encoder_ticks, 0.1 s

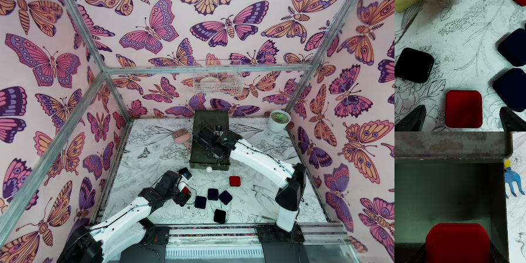R joints 52 108 109 -75 26 54, 312 -27 221, 48 -7 -87, -10 -99 2, 60. L joints -36 55 23 -21 7 10, 192 138 71, 41 -45 -79, -75 -66 -1, 84. Camera -105 61 898, 63 0 -78, -1 -100 -2
2641,3279,3284,1199,2341,2662,60,1641,2671,2305,1808,2125,2165,84

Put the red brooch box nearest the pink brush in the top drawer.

2618,3281,3235,1238,2284,2645,19,1639,2735,2235,1985,2115,2157,84
